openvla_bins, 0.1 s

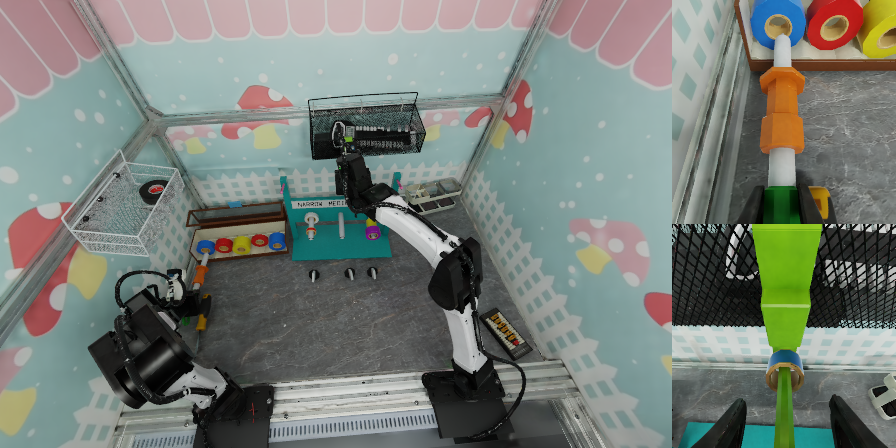R 45 -157 834, -5 -46 89, 100 -8 1, 57. L -463 227 854, -4 -20 98, 99 -10 2, 21. Camera 852, -1 -64 -77

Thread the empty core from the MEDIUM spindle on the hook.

130 132 119 128 128 129 157 128 127 129 128 127 128 0
